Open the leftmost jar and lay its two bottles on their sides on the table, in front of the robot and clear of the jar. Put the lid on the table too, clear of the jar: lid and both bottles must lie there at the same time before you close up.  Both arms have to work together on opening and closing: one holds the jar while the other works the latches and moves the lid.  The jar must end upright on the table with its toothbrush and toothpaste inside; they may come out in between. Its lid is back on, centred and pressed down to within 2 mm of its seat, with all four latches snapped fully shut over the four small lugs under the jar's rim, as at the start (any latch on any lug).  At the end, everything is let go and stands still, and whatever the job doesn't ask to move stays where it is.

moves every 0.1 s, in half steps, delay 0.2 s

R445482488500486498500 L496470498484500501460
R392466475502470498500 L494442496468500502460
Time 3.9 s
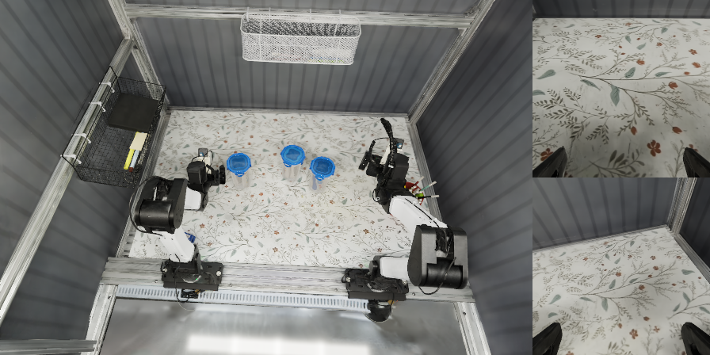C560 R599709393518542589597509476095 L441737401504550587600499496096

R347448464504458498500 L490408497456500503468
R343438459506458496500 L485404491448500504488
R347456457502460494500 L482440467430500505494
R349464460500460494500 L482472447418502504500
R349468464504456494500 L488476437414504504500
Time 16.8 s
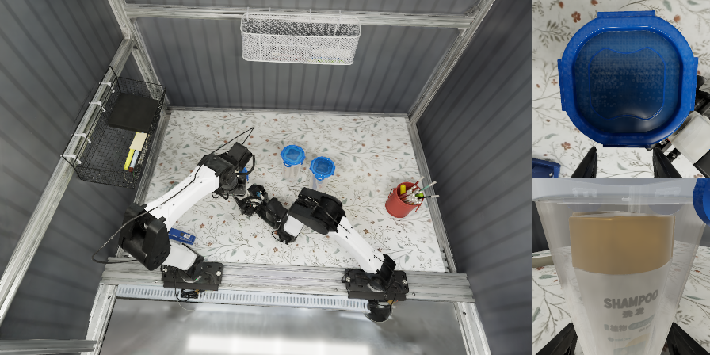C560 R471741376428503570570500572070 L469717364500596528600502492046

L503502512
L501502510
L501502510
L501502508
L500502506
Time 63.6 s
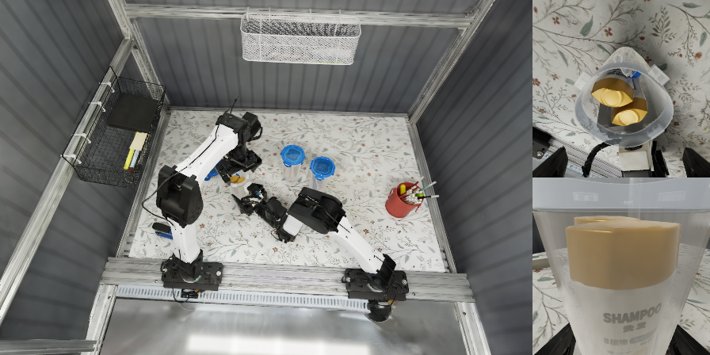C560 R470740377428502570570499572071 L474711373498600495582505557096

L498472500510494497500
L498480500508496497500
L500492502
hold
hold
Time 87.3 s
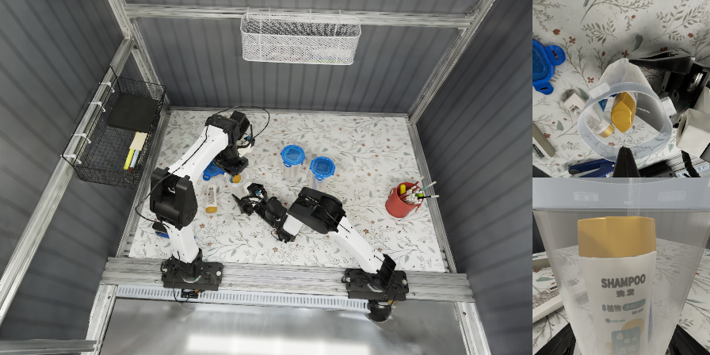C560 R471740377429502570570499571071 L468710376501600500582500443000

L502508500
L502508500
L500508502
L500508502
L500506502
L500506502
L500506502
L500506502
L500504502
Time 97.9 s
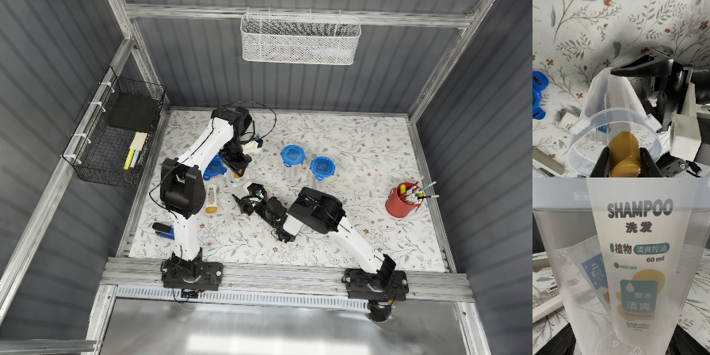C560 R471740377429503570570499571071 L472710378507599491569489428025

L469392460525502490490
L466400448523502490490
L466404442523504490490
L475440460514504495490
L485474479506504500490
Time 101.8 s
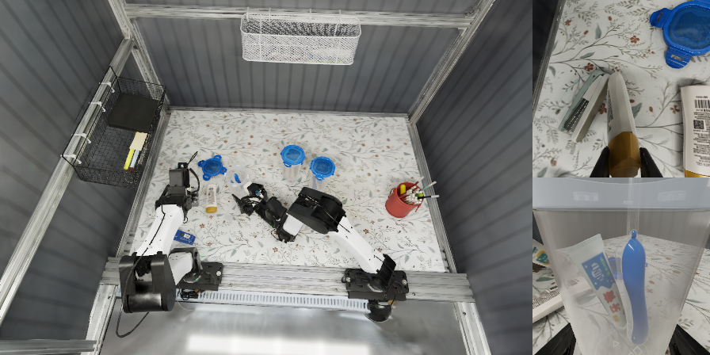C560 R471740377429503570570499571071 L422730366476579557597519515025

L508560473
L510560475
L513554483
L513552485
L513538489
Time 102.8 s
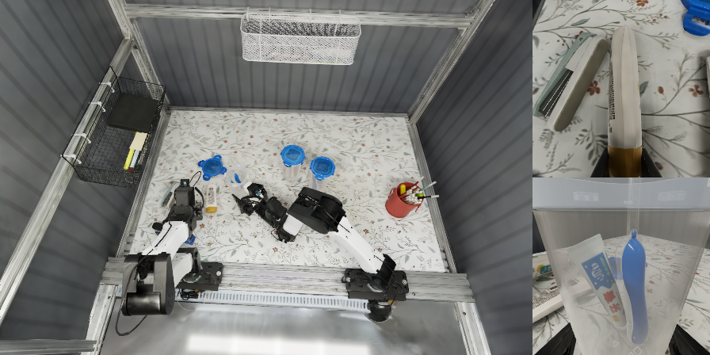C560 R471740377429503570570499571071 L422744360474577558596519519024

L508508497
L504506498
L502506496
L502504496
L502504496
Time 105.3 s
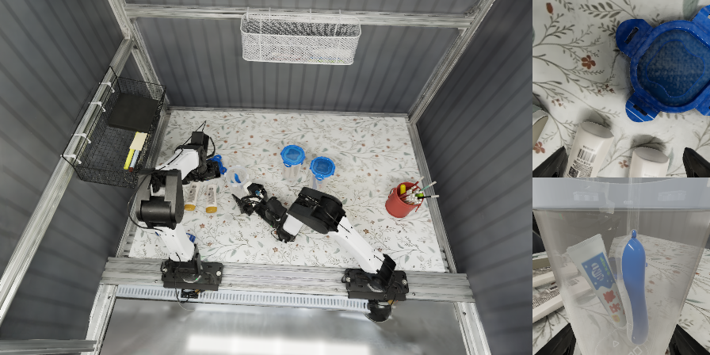C560 R471740377429503570570499571071 L435740394489598518595505530096

L530506552467482480500
L517500507477488488500
L504494474484492495500
L501488484492494499500
L498488498
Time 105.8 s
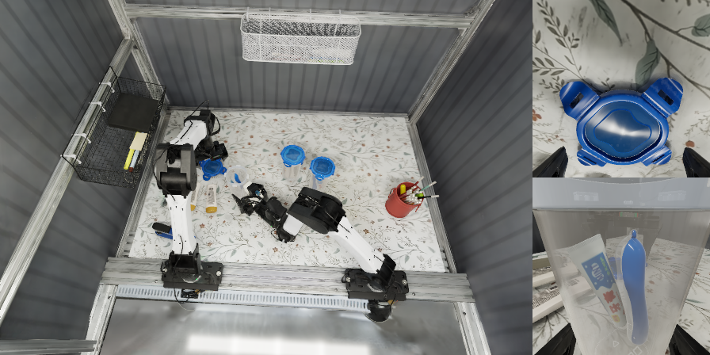C560 R471740377429503570570499571071 L440743406499600500593501537096

L498488506
L499488510
L499490512
L499494508
L498498504
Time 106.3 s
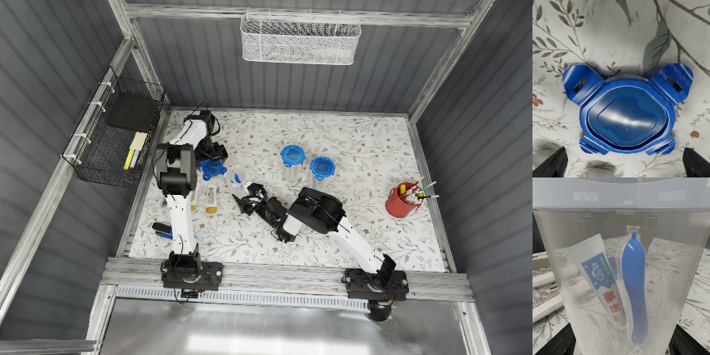C560 R471740377429503570570499571071 L441742405499600498592501539096

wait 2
L499512510
L495526518
L495538516
L495550512
L496548504
L496544500
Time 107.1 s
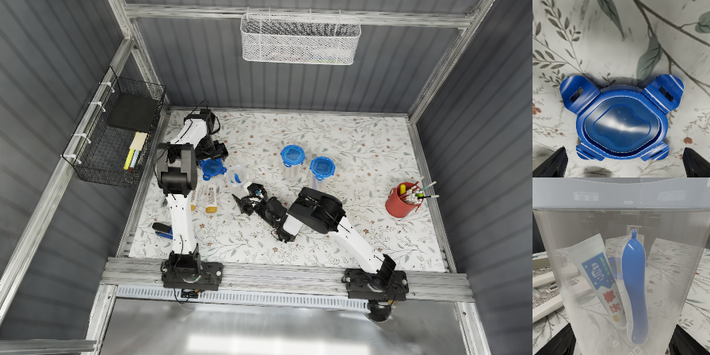C560 R471740377429503570570499571071 L441744408499600500592501539096

L494538494
L495534492
L495530492
L493528490
L495528490
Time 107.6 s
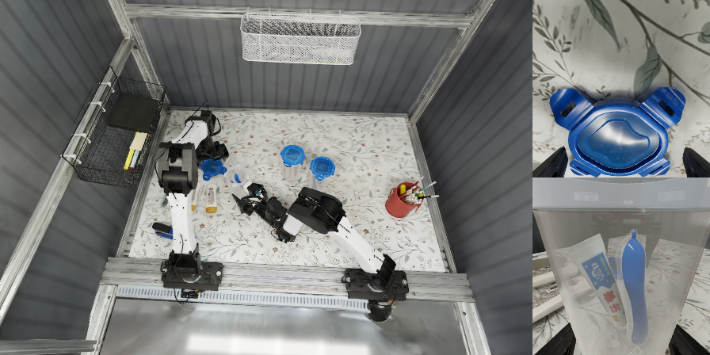C560 R471740377429503570570499571071 L441746409499600501592500539096

L495528490
L495524490
L496516494
L496504498
hold
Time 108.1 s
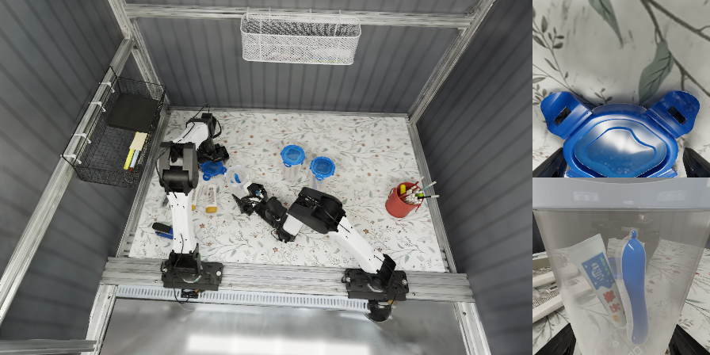C560 R471740377429503570570499571071 L441750407499600498592501539096

hold
hold
hold
L500498500500500498460
L500498500500500500460
L500498500500500500460
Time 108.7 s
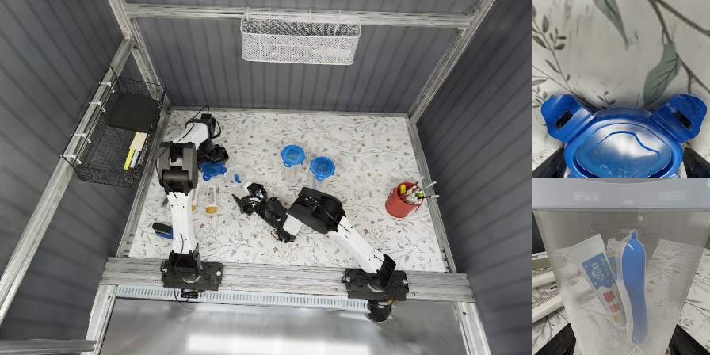C560 R471740377429503570570499571071 L440750408499600499592501540087

L500498500500500500460
L500498500502500500460
L500478500
L500458500
L500412500
L500364500
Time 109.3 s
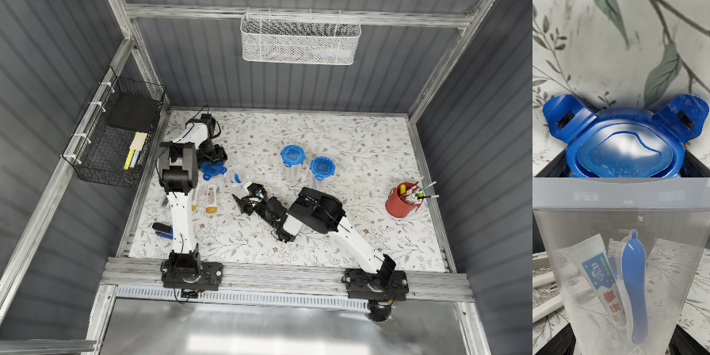C560 R471740377429503570570499571071 L440750408499600499592501540086

L500328506
L500310500
L510316475504500500490
L519328453502500500490
L548362416496486498490
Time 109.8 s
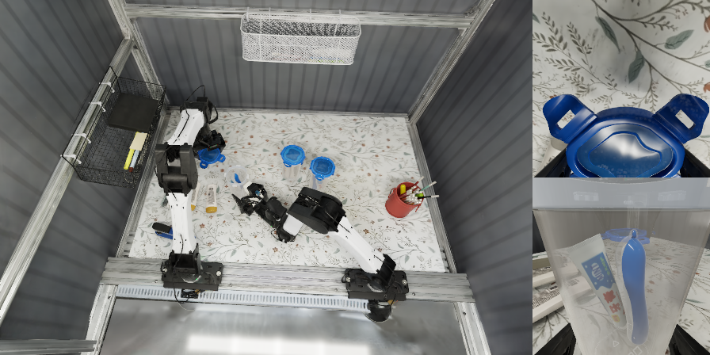C560 R471740377429503570570499571071 L440725412500600503592499540086

L573382399496470498490
L598412383494460498490
L606436378492454501490
L595466389494458500490
L583484402496464500490
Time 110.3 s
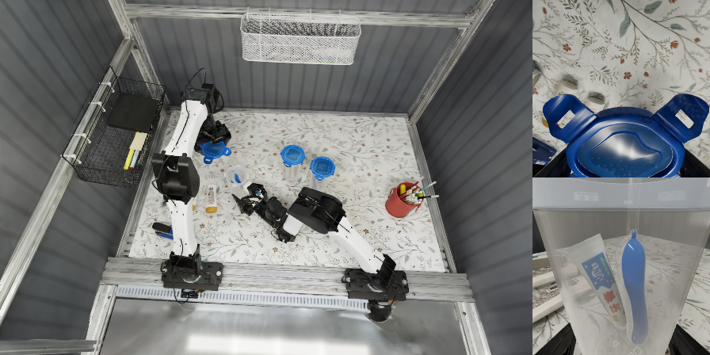C560 R471740377429503570570499571071 L454706396500600501587500549086

L572498415500472500490
L569502431506480498490
L547496461510484497490
L527488486512488495490
L512482503512488495490
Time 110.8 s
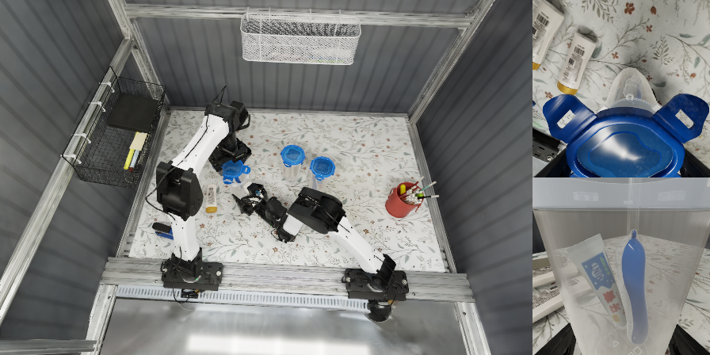C560 R471740377429503570570499571071 L469708378498600494582505557086

L502482502510490497490
L502480500508492497490
L500480498506494498490
L500482498506496498490
L500488498
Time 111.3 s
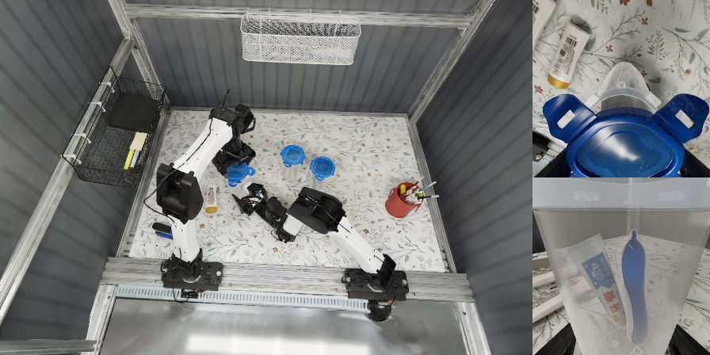C560 R471740377429503570570499571071 L471707378499600498579502561086

L500494500
hold
hold
hold
L500514500
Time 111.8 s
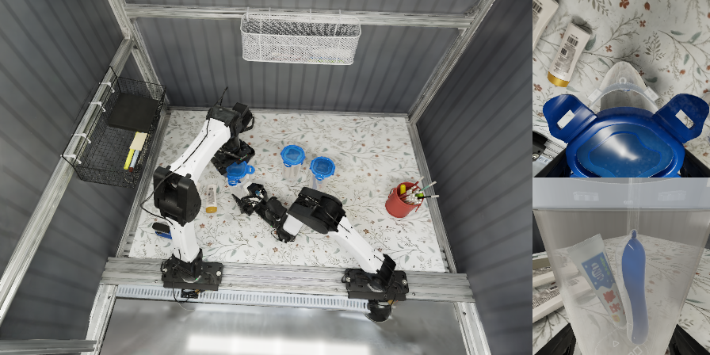C560 R471740377429503570570499571071 L470706378500600500579500562086

L498524500
L498536500
L498536502
L500528504
L502520506
L502510506
L500502506
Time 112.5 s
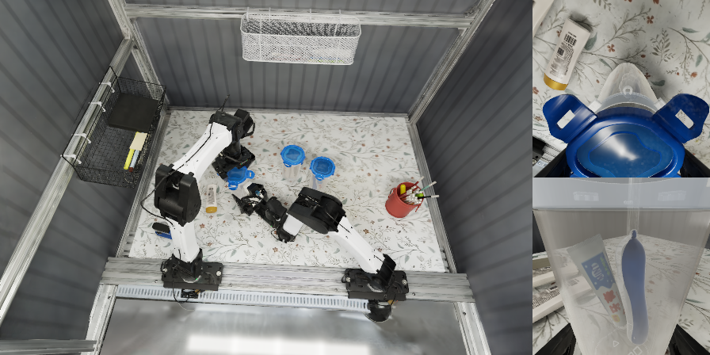C560 R471740377429503570570499571071 L470713377499600498579502562086

hold
hold
hold
L498504500
L498508500
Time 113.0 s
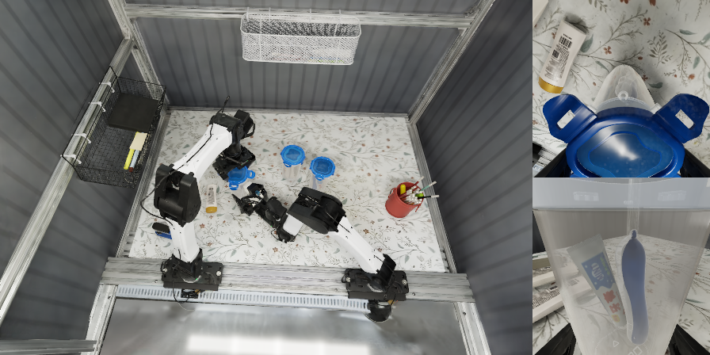C560 R471740377429503570570499571071 L470713378500600499579501562086

L498512500
L498514500
L500510500
L500506502
hold
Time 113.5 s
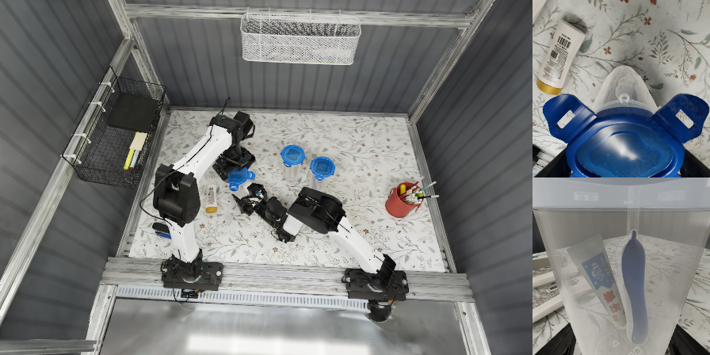C560 R471740377429503570570499571071 L470715378500600499579500562086

hold
hold
L498502500500502500514
L498500500500502502511
L498482500500500502510
L498464500
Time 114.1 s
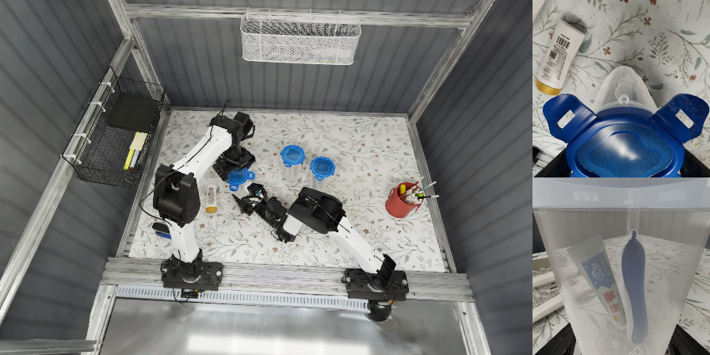C560 R471740377429503570570499571071 L470715378500600500579500562095

L498452500
L498450498
L495468492
L493482490492502505500
L489500491492456503500
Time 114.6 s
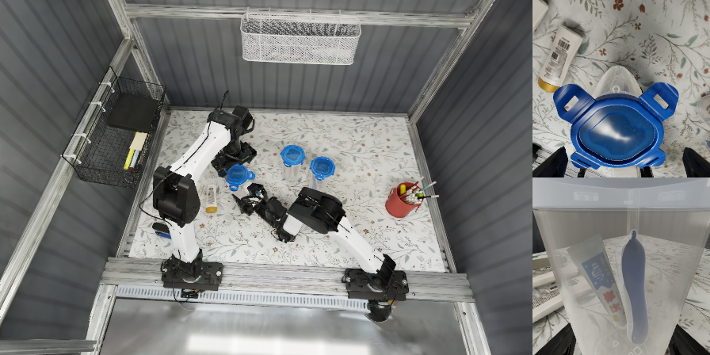C560 R471740377429503570570499571071 L471708379502600503578497562096

L488514495492410503500
L484526497494372502500
L480534499494352500500
L486524503496388500500
L492510505500428500500
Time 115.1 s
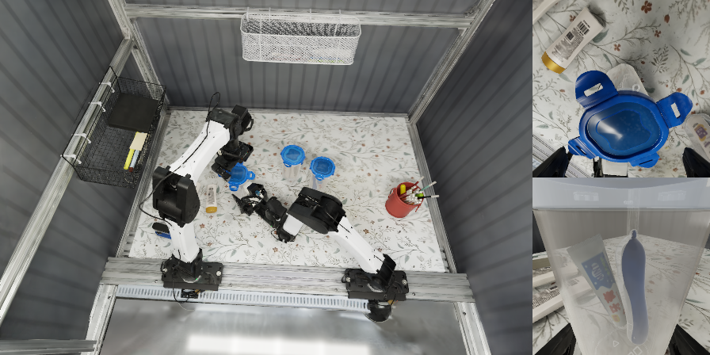C560 R471740377429503570570499571071 L469710378500600499543501590096

L498500504502462500500
L498500500500480500500
L496500498498488502500
L496500496498492502500
L496500496
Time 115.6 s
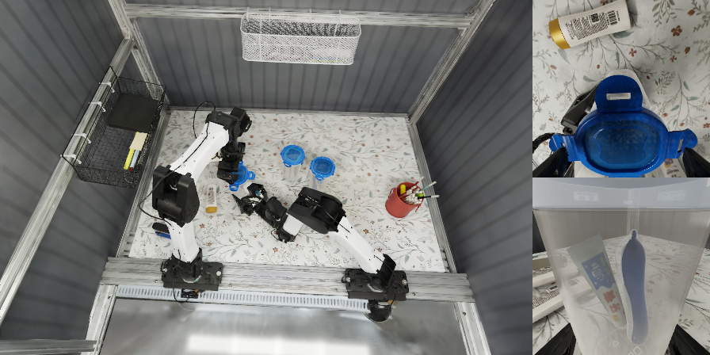C560 R471740377429503570570499571071 L469711379501600500514500599096

L496500496
L496500496
L496500496
L496500496
L496500498
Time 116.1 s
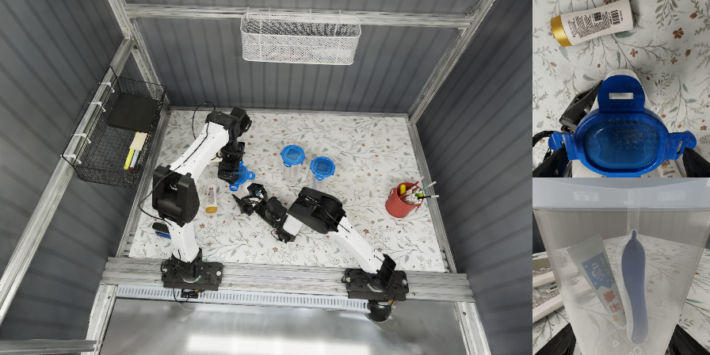C560 R471740377429503570570499571071 L469711378500600500512500599096

hold
hold
hold
hold
hold
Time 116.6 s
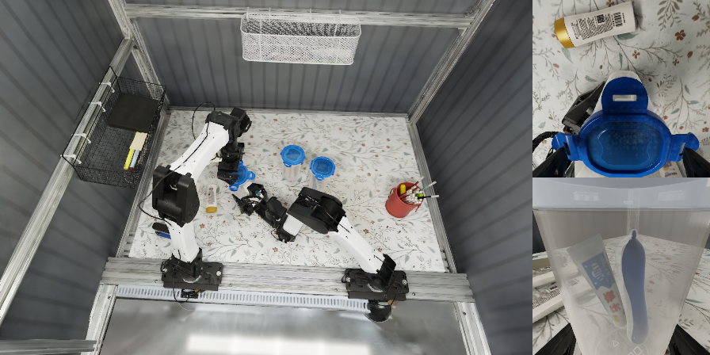C560 R471740377429503570570499571071 L468711378500600499511501599096

L500502502
L500504502
L500506502
L500526500
L502546500
L502562502
L505566508
L505568508
L505568508494502502500
L504548506490502503500
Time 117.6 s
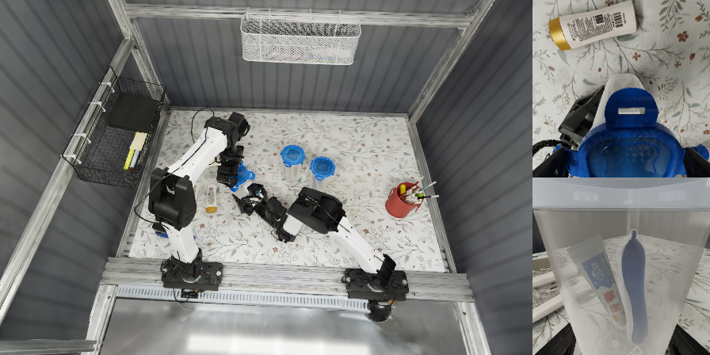C560 R471740377429503570570499571071 L467715377501600504511496599096

L504528502488502503500
L502528500488502503500
L502528500488502503500
L504530500490502503500
L504530500490502503500
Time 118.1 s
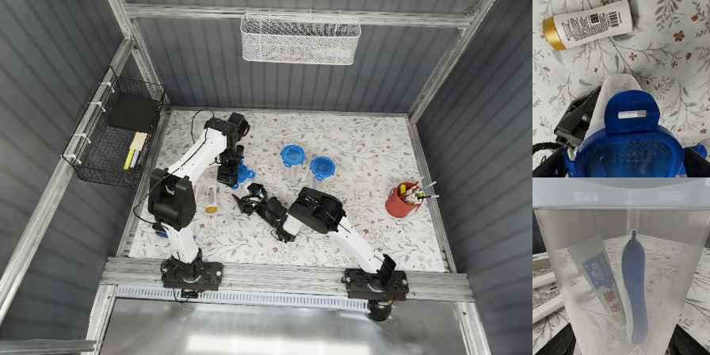C560 R471740377429503570570500571071 L468715378501600504511496599096

L504530502490500503500
L504530502490500503500
L504530500490500503500
L504530500492502503500
L504530500492500503500
L504530502492500503500
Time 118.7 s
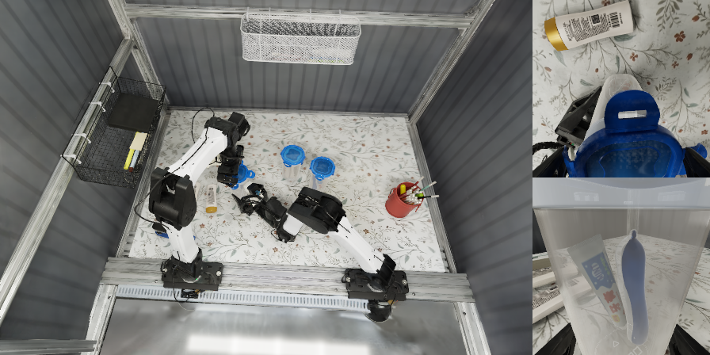C560 R471740377429503570570500571071 L468715378501600503511497599096

L504530500492500503500
L504530500492500503500
L504530500492502501500
L504504502492500501500
L504478502492500501500
L504462502492502501500
L504448502
L504456502
L502470494
L503494492494546500500
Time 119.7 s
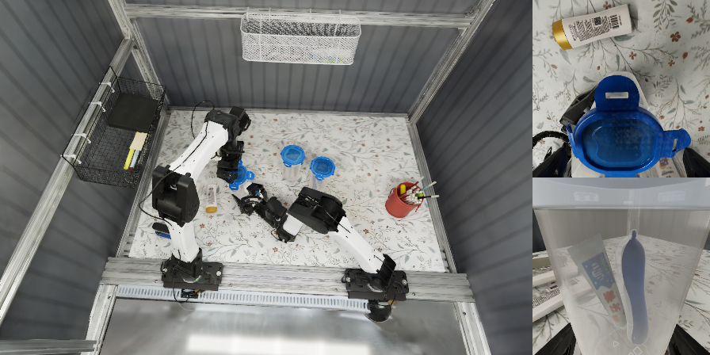C560 R471740377429502570570498572071 L468708379500600502512498599096

L508506497496590500500
L512512503498628500500
L514514505498648498500
L517518507498658498500
L519518509500662498500
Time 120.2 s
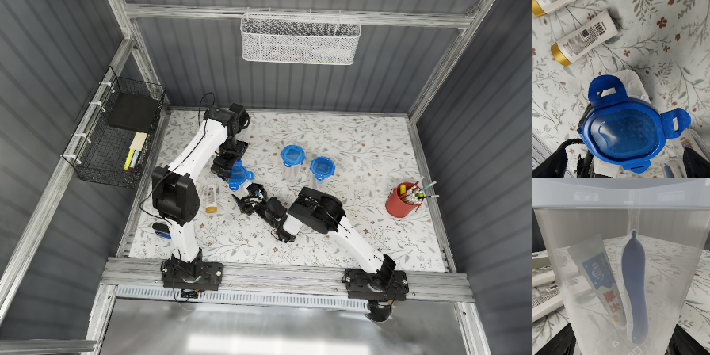C560 R471740377429502570570498572071 L467707379499600499555501583096

L521520511500666498500
L521520511500666496500
L521518509500622496500
L519516507502578496500
L516512505502542496500
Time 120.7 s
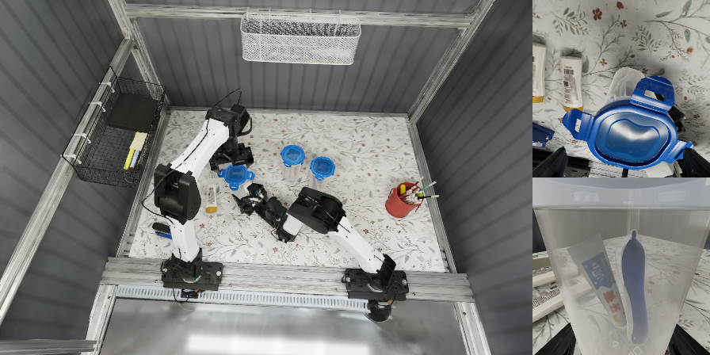C560 R471740377429502570570499571071 L468710380498600498600502507096

L516508505502524496500
L519504507504514496500
L519504507504508496500
L516504505504506496500
L510504503
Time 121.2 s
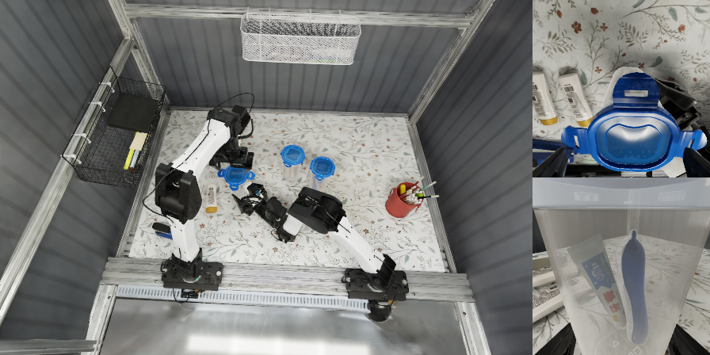C560 R471740377429502570570499571071 L469710380499600499599501490096

L504504502
hold
hold
hold
hold
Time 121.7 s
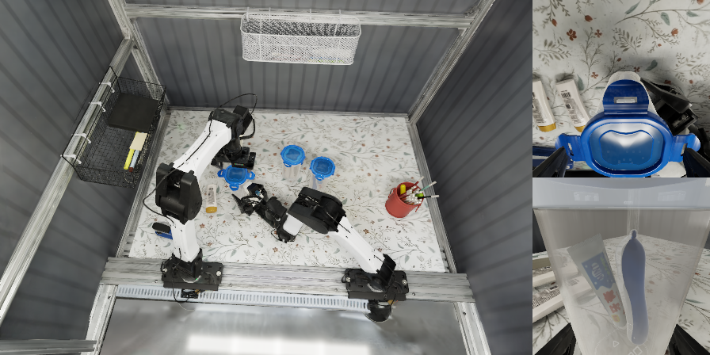C560 R471740377429503570570499571071 L470711381499600500599501488096

L502502496
L504504496
L504502496
hold
L502500500
L502500500
L500520500
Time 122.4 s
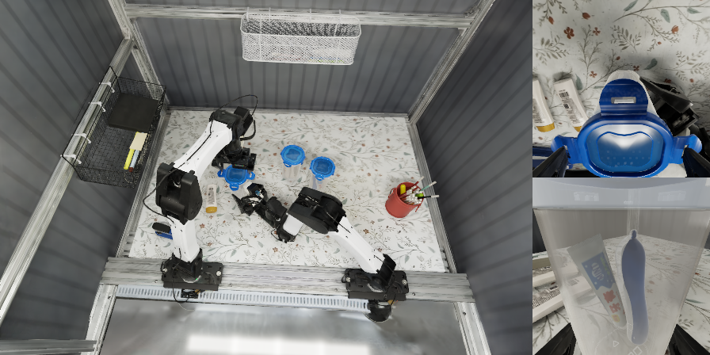C560 R471740377429503570570499571071 L470712380499600499599501487096

L500538500
L502554500
L500564502
L500564502
L500564502494496504500
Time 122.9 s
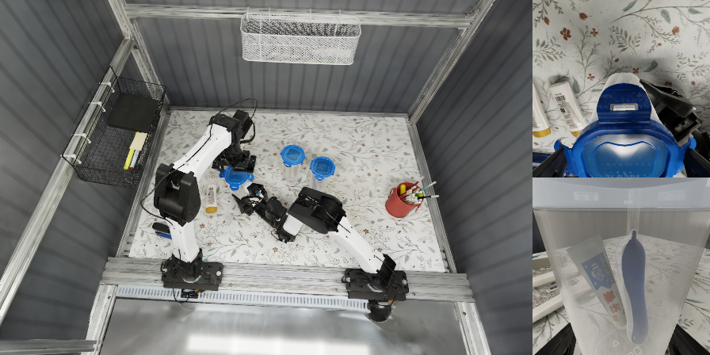C560 R471740377429503570570499571071 L470715380501600503599499487096

L502520504496496504500
L501472510
L501462510506498502500
L499468508
L496482500
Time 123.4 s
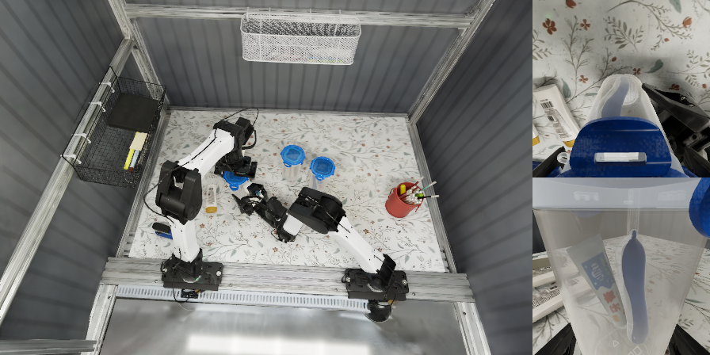C560 R471740377429503570570499571071 L471721380501600499599499487096

L496484500
L496484502
L496486504
L496490502
L496494500
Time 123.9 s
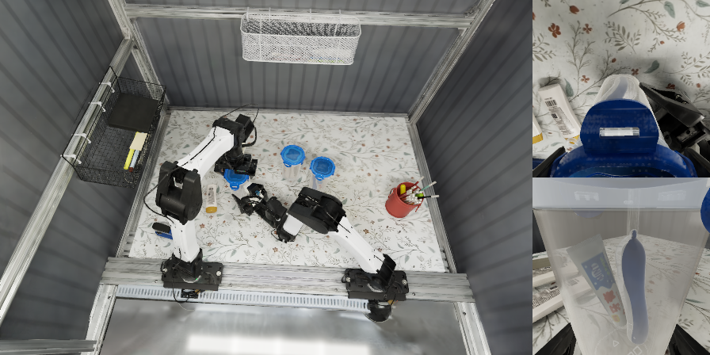C560 R471740377429503570570499571071 L471719380500600499599500488096

L498496500
hold
hold
hold
hold
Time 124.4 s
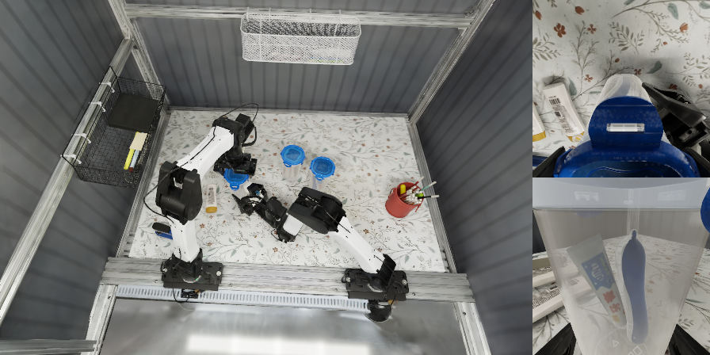C560 R471740377429503570570499571071 L471719380499600499599501488096

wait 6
L500502502500500498460
L500504502500500498460
L502504502500500498460
L502504502500500498460
L502504502500500498460
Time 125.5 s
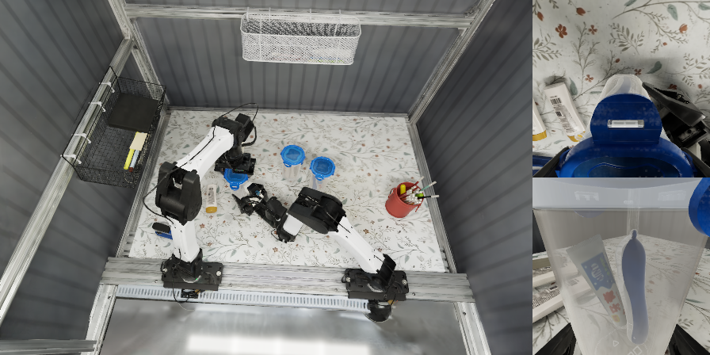C560 R471740377429503570570499571071 L470719380499600499599501488088

L502504502
L502504502
L502504502
L502504500
L502504502
L500504502
L500504502
hold
L500504498
L500504498
hold
L500504498
hold
L500502498498500500514
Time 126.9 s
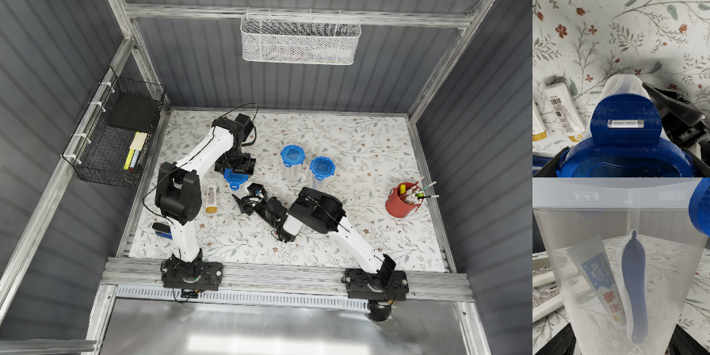C560 R471740377429503570570499571071 L470719380499600500599501488088

L500502498498500500509
L500476498498500500508
L498448496
L498432496
L498428496
